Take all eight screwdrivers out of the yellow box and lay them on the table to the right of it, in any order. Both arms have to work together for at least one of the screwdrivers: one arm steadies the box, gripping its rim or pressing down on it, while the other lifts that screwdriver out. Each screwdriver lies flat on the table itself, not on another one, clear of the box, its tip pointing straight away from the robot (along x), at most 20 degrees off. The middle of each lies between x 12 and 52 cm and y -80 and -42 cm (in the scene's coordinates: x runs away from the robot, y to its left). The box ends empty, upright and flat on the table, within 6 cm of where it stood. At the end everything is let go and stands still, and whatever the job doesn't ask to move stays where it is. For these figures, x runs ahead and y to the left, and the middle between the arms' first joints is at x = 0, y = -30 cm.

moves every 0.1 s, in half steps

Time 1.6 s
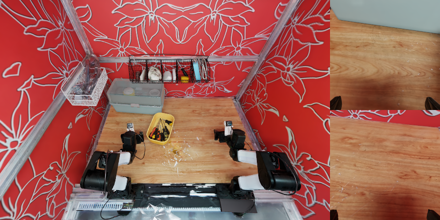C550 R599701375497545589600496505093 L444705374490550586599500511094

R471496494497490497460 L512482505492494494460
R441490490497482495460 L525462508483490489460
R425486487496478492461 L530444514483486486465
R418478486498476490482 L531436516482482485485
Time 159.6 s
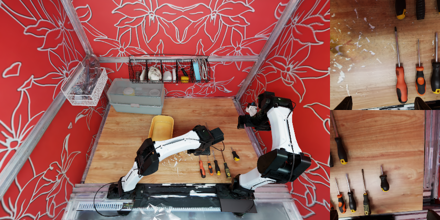C550 R617664353502599514599500485093 L544687331508598518599494488069

done
